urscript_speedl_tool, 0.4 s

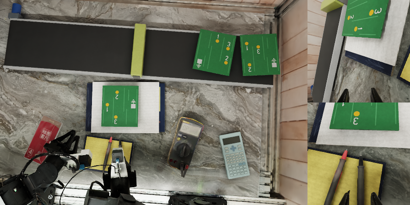R -126 902 -95, -13 75 65, 99 10 8, 26. L -278 885 -13, 38 53 75, 19 75 -63, 26. Camera 981, -1 99 11, 100 1 0

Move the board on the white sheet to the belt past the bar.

speedl(in_tool([0.042, 0.107, -0.013, -0.13, 0.09, -0.28]), a=5) # right
rq_move(180) # right
speedl(in_tool([0.022, 0.019, 0.023, 0.00, 0.11, 0.26]), a=5) # left
rq_move(181) # left
